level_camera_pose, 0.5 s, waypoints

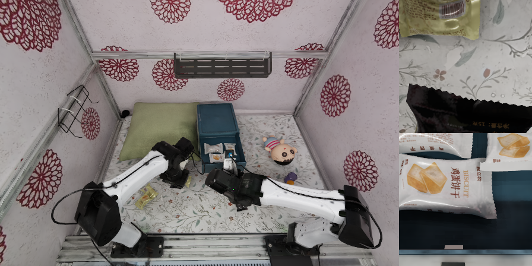R 106 689 363, -3 65 76, 100 -1 5, 41. L -96 741 342, 4 100 5, 94 -2 -34, 40. Camera 885, 0 77 64, 100 1 0
R526672341497565576600499505041 L476685335504600505594498466040

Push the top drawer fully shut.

L479679334508599506587496452038
